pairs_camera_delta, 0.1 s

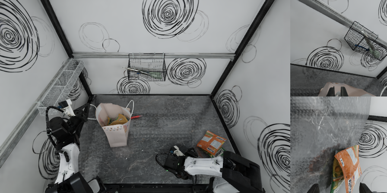R 289 349 790, 52 -21 83, 22 -90 -37, 49. L -324 52 711, 32 -72 62, 82 -12 -56, 8. Camera 892, 1 -67 -74

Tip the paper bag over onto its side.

R: rotation rx=+0.0 ry=-0.1 rz=+0.1 grip=+1 | L: position x=-4 y=+11 z=-2 rotation rx=-1.1 ry=-0.6 rz=-2.1 grip=-8
